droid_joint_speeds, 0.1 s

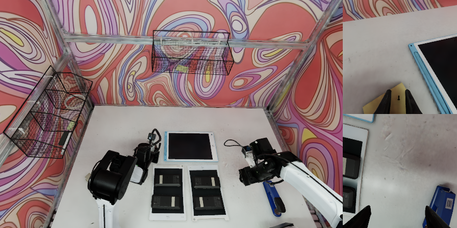R joints 13 73 52 -57 1 0, 237 -258 110, 20 2 -98, 21 -98 2, 75. L joints -19 114 39 48 -2 1, 443 167 35, 85 -24 -46, -29 -96 -3, 18. Camera -87 114 894, 66 -4 -75, -3 -100 3

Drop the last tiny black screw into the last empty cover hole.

[0.03, -0.02, -0.01, 0.00, 0.04, 0.04, 0.17, -0.01, 0.01, -0.01, 0.02, -0.01, 0.00, 0.80]
